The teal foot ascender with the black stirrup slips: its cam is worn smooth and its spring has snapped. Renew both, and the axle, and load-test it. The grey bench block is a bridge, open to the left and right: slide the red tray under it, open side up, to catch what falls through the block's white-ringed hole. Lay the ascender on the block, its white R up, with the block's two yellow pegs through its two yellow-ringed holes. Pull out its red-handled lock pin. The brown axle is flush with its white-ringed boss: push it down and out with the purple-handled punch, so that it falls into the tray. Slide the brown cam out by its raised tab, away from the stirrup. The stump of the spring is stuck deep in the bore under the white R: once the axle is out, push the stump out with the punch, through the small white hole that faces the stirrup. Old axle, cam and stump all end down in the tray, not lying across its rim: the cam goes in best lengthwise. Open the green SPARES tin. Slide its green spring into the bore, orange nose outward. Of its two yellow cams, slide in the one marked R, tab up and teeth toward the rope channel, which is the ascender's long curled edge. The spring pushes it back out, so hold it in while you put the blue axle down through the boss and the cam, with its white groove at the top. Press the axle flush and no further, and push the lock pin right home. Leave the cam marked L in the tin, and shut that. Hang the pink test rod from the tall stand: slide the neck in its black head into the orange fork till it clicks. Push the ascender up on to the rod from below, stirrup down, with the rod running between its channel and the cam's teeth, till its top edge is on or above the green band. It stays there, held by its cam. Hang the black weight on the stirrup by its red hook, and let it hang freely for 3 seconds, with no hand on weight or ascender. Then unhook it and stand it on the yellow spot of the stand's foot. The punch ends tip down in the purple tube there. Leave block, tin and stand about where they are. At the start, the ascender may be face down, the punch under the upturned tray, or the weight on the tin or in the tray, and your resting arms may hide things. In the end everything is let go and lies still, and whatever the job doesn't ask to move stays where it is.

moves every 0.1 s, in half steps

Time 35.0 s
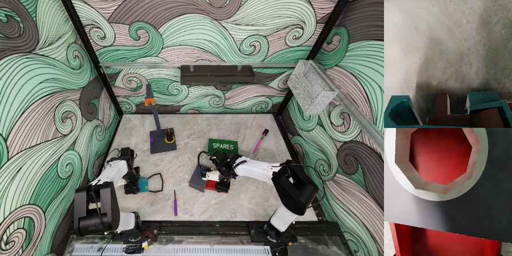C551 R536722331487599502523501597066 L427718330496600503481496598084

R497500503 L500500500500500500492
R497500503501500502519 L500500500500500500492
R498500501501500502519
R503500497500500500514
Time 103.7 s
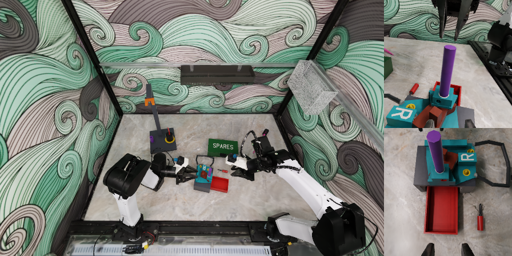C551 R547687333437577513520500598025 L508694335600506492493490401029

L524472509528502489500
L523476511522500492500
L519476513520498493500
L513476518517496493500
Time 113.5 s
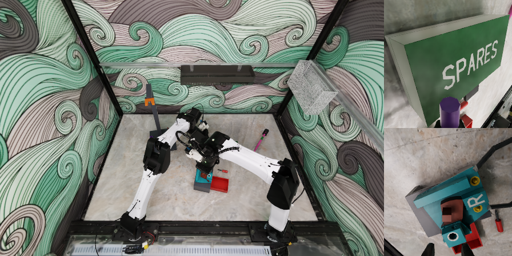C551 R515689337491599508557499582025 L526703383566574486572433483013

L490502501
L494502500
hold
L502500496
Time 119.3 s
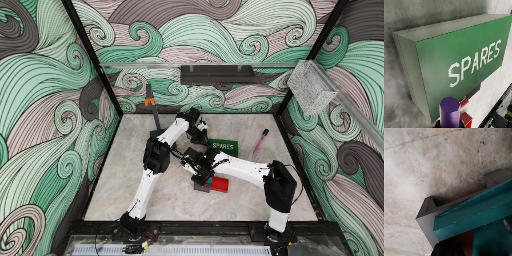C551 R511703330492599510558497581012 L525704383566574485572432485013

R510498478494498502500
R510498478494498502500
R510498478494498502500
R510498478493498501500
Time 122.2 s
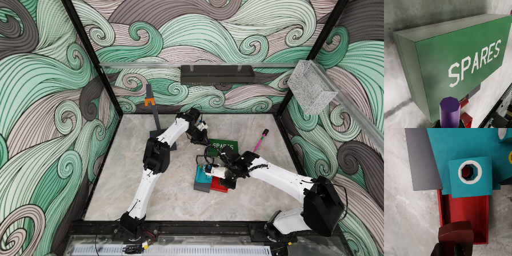C551 R537704327476597504529503596012 L525704383566574485572432485013

R472546543511484509500
R468540536511490509500
R470530532511494509500
R474524531511496509500
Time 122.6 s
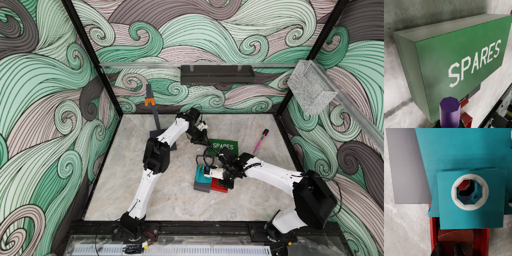C551 R535710328475597504525503597012 L525704383566574485572432485013

R476522527509496508500
R477522525509498508500
R479520524508498506500
R480520523508498506500
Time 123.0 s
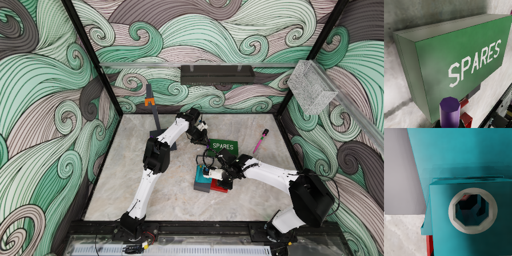C551 R534713329474596505524502597012 L525704383566574485572432485013

R479520524508498506500
R482518521507498505500
R482514521507498505500
R483508520507500505500
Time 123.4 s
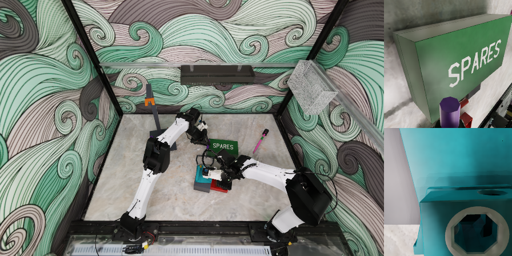C551 R534715329474596505524502597012 L525704383566574485572432485013

R483506520507500505514
R485506519507500505512
R487506519507500505508
R490504516505500503500
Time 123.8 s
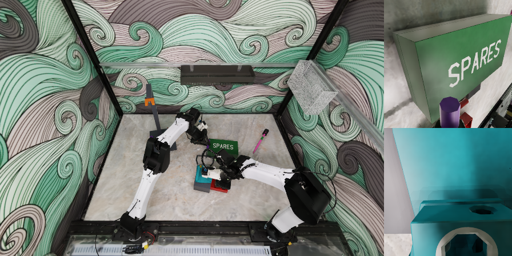C551 R532716331472596506523500597024 L525704383566574485572432485013

R494504511
R498502507
hold
hold
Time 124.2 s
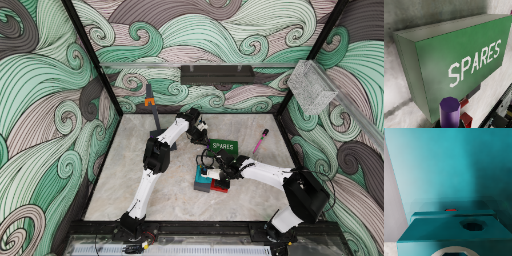C551 R532716332471596507523500597024 L525704383566574485572432485013

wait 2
R507486502 L500504494
R511472501 L502510487
R518454503502500506500 L500512482
R522438504503500513500 L501496483506500498490
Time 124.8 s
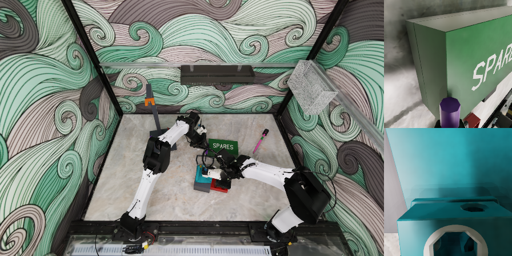C551 R534715332471596507524500597024 L524710381565574481573433488013

R522440513509502529500 L502474487510500494490
R522454513510500539500 L504474483510500496490
R522476507510498545500 L507474486510500496490
R515482511512496548500 L509470489510500496490
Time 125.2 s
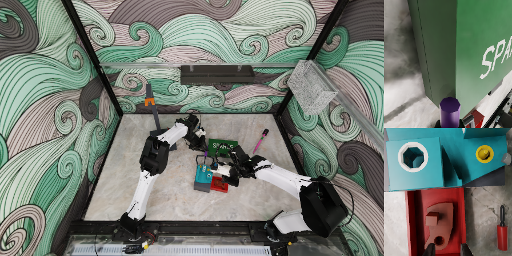C551 R540710334458590512528500596024 L522711377565574482573433487013

R505476517516494552500 L510468496510498496490
R501468523520492557500 L511468501507498496490
R500462524522492558500 L510470502506498498490
R498462523522492552500 L510472502506498498490
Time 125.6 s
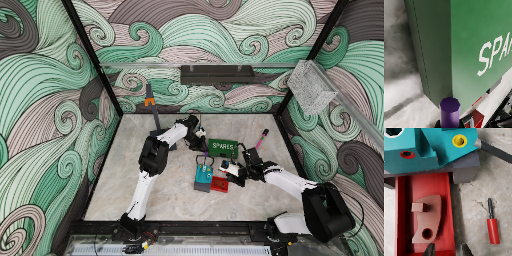C551 R545711336439577518531503595024 L523711377565574483572432487013

R490462516520490544500 L510472502506498498490
R488462513520490538500 L510472502
R491464514519492537500 L507474502
R496470511515494535500 L504482502
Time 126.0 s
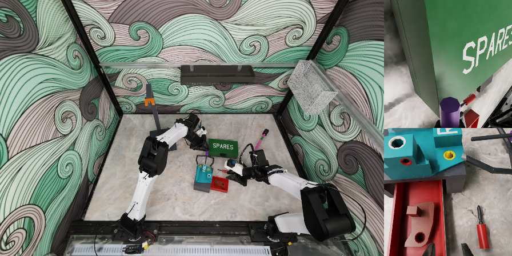C551 R546709339428565522530501595024 L524708377567573484572432485013

R498472510514494531500 L500492503
R497476508512494529500 L497502503
R498480504511494528500 L497504503
R496482501508494522500 L497504503
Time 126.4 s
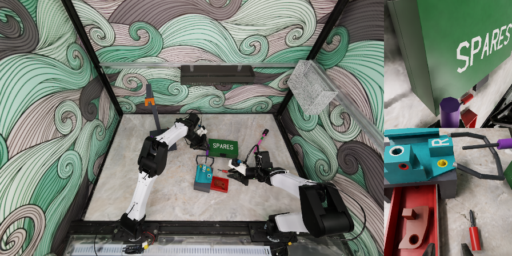C551 R547707340421556525531501595024 L524707377567573485572432485013

R493482501506494516500 L498504501
R492482499505494512500
R493486498502494509500
R495488497501496507500
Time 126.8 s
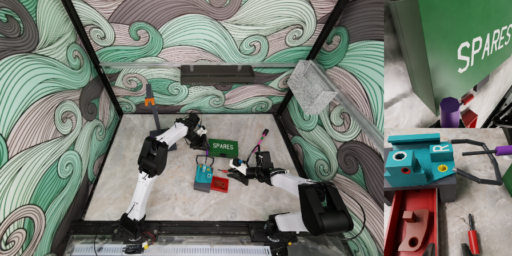C551 R547706341419553525530500596024 L524707377566573485572432485013

R495490497501496507500
R496490498501496504500
R497492500
R498494501
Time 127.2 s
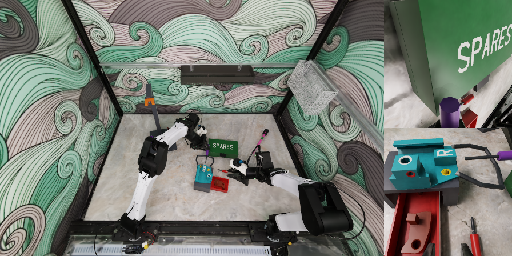C551 R546706340417551524528500596024 L524707377566573485572432485013

R498496501
hold
hold
hold
hold
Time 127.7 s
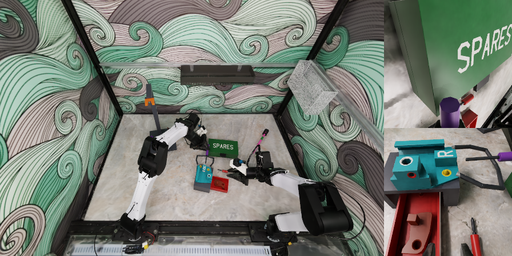C551 R546705340417551524528500596024 L524707377566573485572432485013

hold
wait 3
L498502494
L495502491
L494502487498502501490
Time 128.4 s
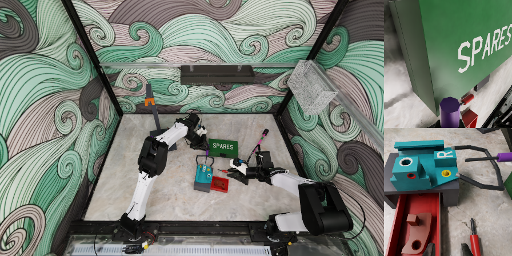C551 R546705340417551524528500596024 L524707377566573485572432485013

L493500483
L495496486
L494496487
L496490490
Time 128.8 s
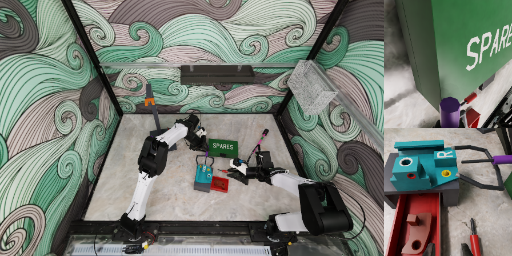C551 R546705340417551524528500596024 L523709376566574484573432487013

L498488491
L498486494
L498486494
L499486496
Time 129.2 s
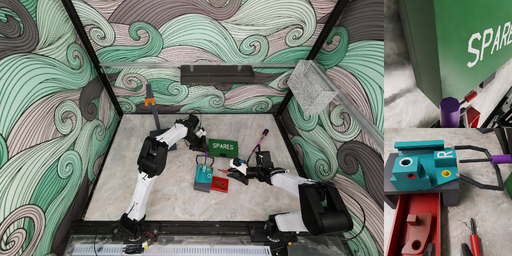C551 R546705340417551524528500596024 L523708375565574484573433487013

L500490497
L503494500
hold
hold
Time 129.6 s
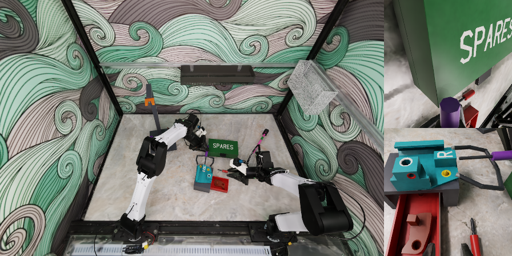C551 R546705340417551524528500596024 L523707375566574484572432485013

hold
L500502497
L500502494
L499502490
L499498487
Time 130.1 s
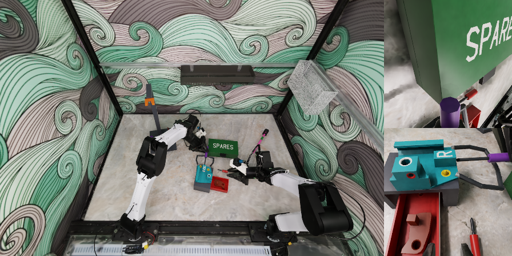C551 R546705340417551524528500596024 L522708374566574484572432486013

L501494486
L501492486500500500490
L501496483
L501498480493500501490
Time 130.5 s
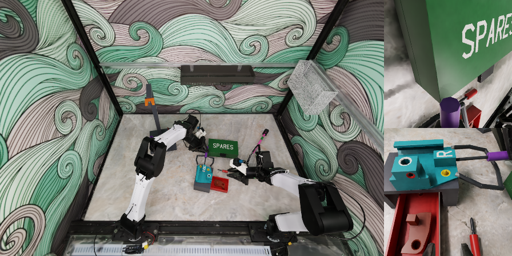C551 R546705340417551524528500596024 L522707374566574486572432483013

L501500480493500501490
L501500480491500502490
L501500480491500502490
L501502480489500502490
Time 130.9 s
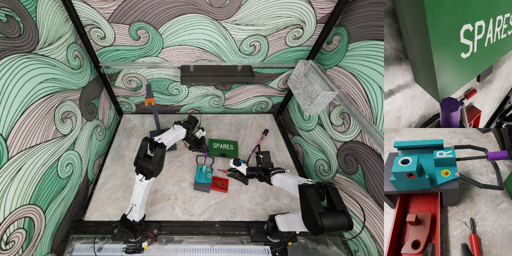C551 R546705340417551524528500596024 L522707374566574487572432483013

L501502480489500502490
L500502482490500501490
L501500483491500502490
L501500486493500501490
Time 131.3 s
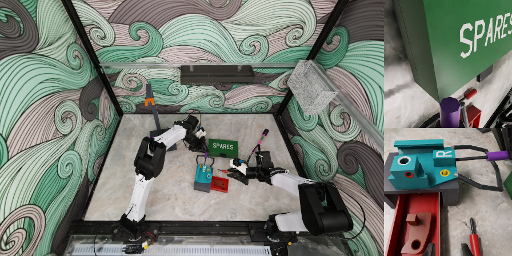C551 R546705340417551524528500596024 L522707374566574487572432483013

L501500486493500501490
L501500486493500501490
L501500486493500501490
L501500486493500501490
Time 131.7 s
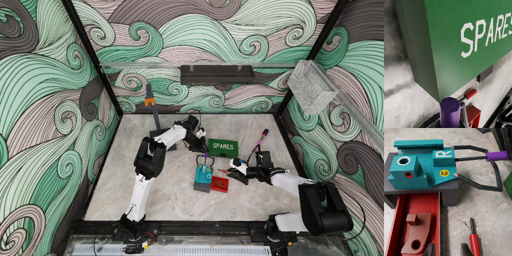C551 R546705340417551524528500596024 L523707373566574486572432484013

L499500487494502500490
L499500490
L499500493
hold
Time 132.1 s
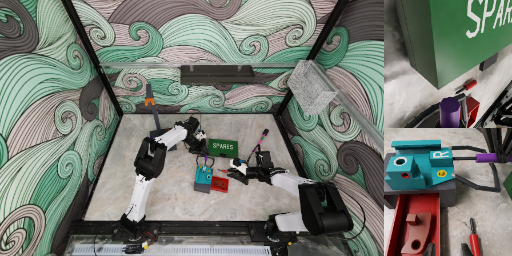C551 R546705340417551524528500596024 L522708368564574480573433488013

L502498520507498496490
L502494533513498494490
L503494534513498494490
L504494531513498494490
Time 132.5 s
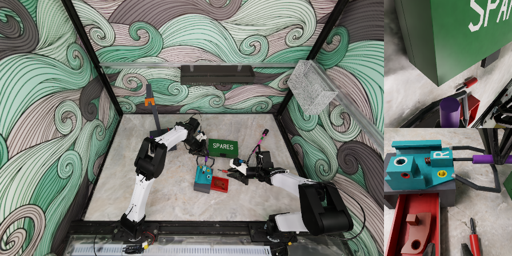C551 R546705340417551524528500596024 L522708368564574479573433488013

L505494527512498495490
L504494523510498496490
L503496516507500499490
L502498511
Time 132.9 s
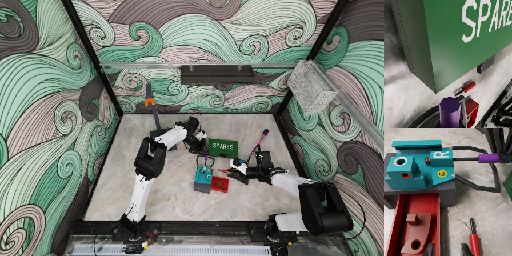C551 R546705340417551524528500596024 L523707370566573482572432486013

L502498509
L501502504
L501504502
L500504500
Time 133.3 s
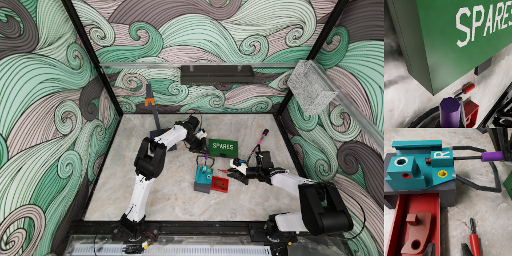C551 R546705340417551524528500596024 L523706371566574484572432484013

L500504500
L499506498
L500506497
L499508496
L499508496
L498508494
L499506490
L497508484
L496506477497502500490
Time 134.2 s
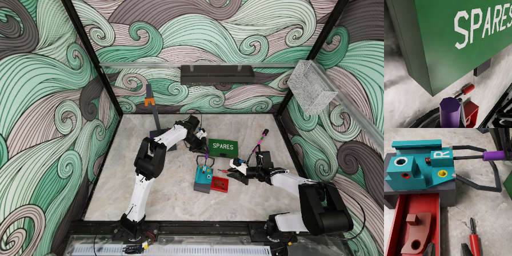C551 R546705340417551524528500596024 L523706371566574484572433484013

L493508474
L491502468
L491500463
L491500460
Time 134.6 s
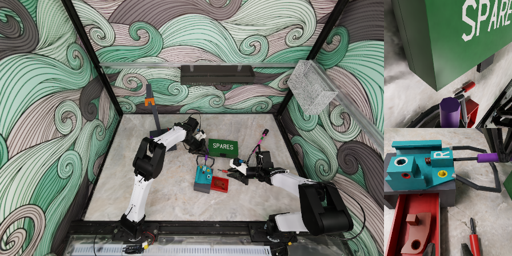C551 R546705340417551524528500596024 L522707369567572483571431486013

L494498466501504504490
L494498468502504506490
L492498470504504505490
L491498465504504505490
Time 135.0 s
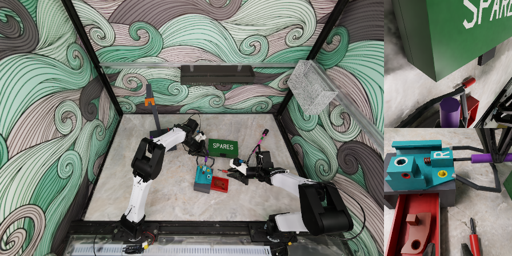C551 R546705340417551524528500596024 L522707367567572483571431486013

L491498465504504505490
L491498468504504505490
L492498473504502505490
L493498477504502505490
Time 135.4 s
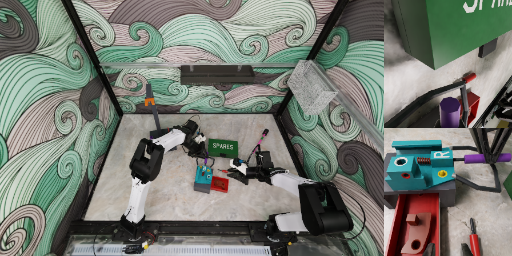C551 R546705340417551524528500596024 L522707364567572482571431486013

L493498480502502506490
L493498483502502506490
L493498483502502506490
L495498486502502506490
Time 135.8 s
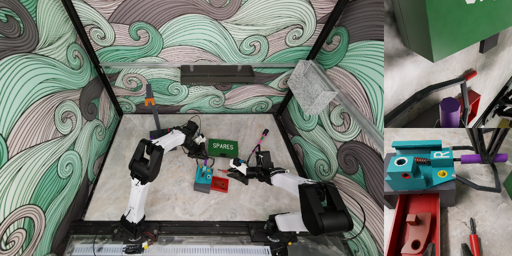C551 R546705340417551524528500596024 L521707363566573482572432485013

L495498491
L495500497
L495500497
hold
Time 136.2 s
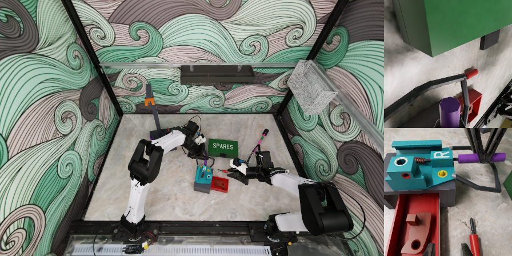C551 R546705340417551524528500596024 L521707362565574483572433485013

hold
hold
hold
hold
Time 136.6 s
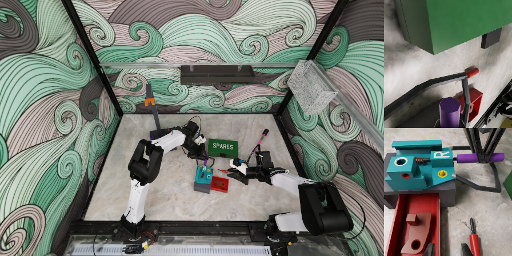C551 R546705340417551524528500596024 L521707362565574482573433485013

hold
hold
hold
R493490498496510498495 L501500513
R483478496490520495495 L501500523
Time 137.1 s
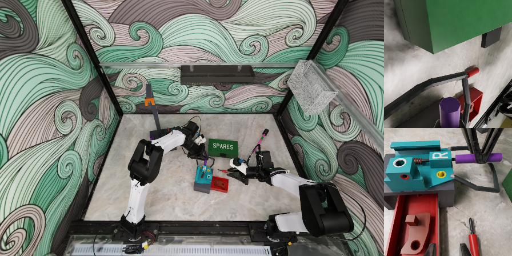C551 R546704341418551526529499596021 L521707362565574482573433484013

R472470492483532493500 L505498533
R470476489476542491500 L511502543
R475490490467550489500 L512510548
R481500493463558488500 L510520547
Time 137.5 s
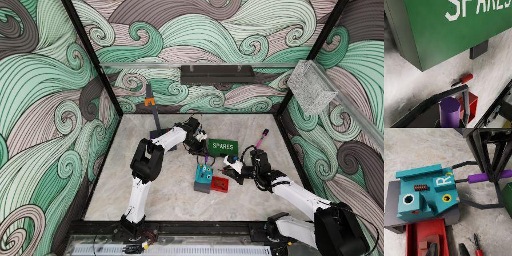C551 R538696339423555534542502591019 L522704367565575484572433482013

R486506496461560486500 L506520543
R486500502466562485500 L507520542
R487492509468564485500 L507516539
R488490508471564485500 L509516537495498497490
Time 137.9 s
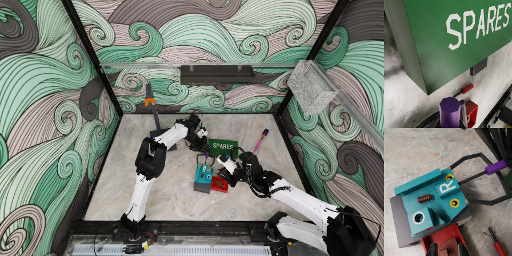C551 R532694336436565541561511578019 L524704373564575484573434481013

R491490508471566485500 L506516532493498498490
R492496507471566483500 L504518526493500498490
R492502507471566483500 L503524516492500499490
R494506502473564481500 L501528507492500499490
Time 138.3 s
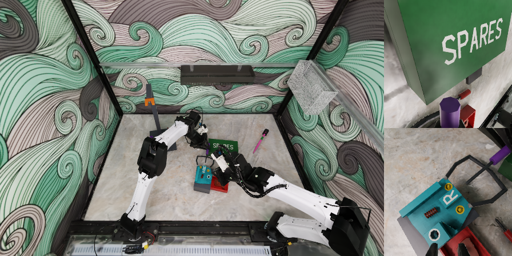C551 R526690335451574546579516559019 L524703376565575485572434481013

R496506501473564481500 L501512504492500499490
R496504501473562481500 L502494506492500499490
R494504500476562481500 L499468508496498498490
R496504495477560480500 L494454511
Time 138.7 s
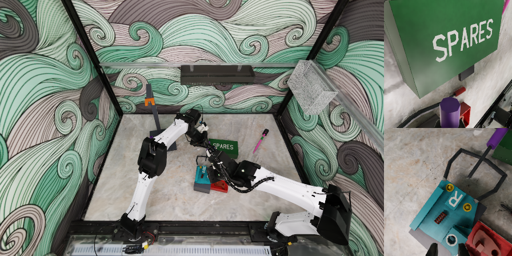C551 R521688335467582546592517536019 L524698377565575485572434481013

R498508491477558480500 L463468506508496501490
R502510490477556480500 L434476507523492499490
R510512494483546480500 L433488505524492500490
R511514491483544480500 L431478521538492498490
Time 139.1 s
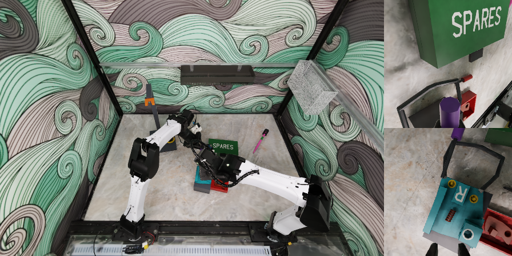C551 R516686334481589542598515513019 L514696373563577490574436481013

R508514488483542478500 L437472537551492495490
R505512490486536481500 L446484529544494496490
R504516489484538479500 L440482534547492496490
R508518488483540478500 L436480543553492496490
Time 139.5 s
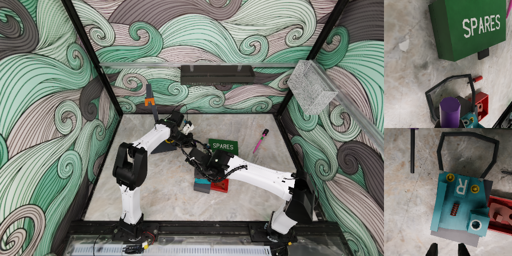C551 R513686333491593537599511495019 L503693373564577506575440472013

R506518489486536478500 L442486534544494499490
R513534494487530479500 L438480538547492499490
R520546496489528478500 L435476541551492498490
R521544500491522481500 L441482533546494497490
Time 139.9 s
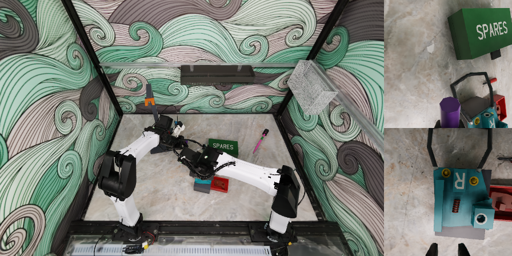C551 R511689333500595531598506481019 L492692373563574522576445466013

R518540503494516484500 L435476535548494498490
R520534504497508487500 L434472540554494498490
R518528503498504489500 L441476533547494499490
R517528501498504489500 L437472534550494499490
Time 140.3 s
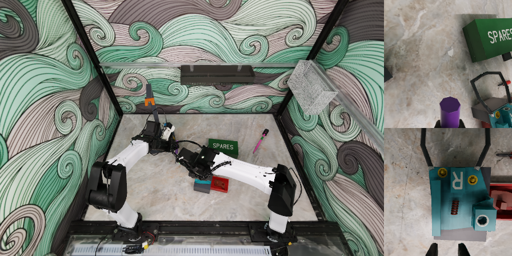C551 R511690333502595530597505478019 L480691373562569537578452460013

R517528501498504489500 L434466537554494501490
R517528501498504489500 L441472533548496500490
R518528500498504489500 L435466533550496499490
R518528500498504489500 L434462534554496498490
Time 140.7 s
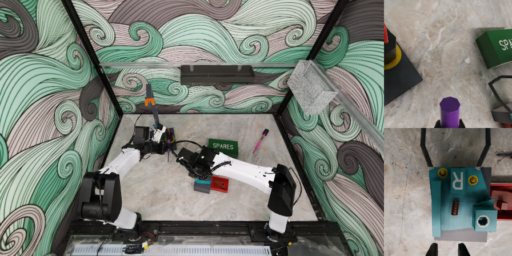C551 R511691333503595530597504477019 L469690374558562552581461456013

R518526500498502489500 L441466527548498498490
R513516502499502490500 L439460527551500498490
R508506503500502494500 L437454528555502499490
R507498502 L445458525550502499490
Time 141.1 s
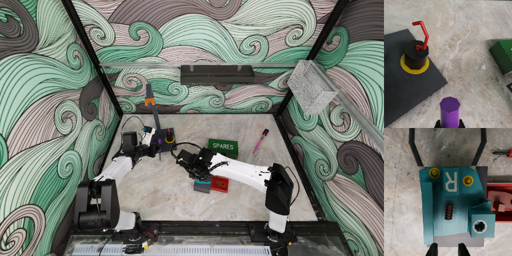C551 R513694333507596529597500476019 L457689374555552565583469455013

R507496502 L440456523554500501490
R506496500 L438452523557502501490
R503496500 L445454519552502502490
R502496499 L435448520555502502490
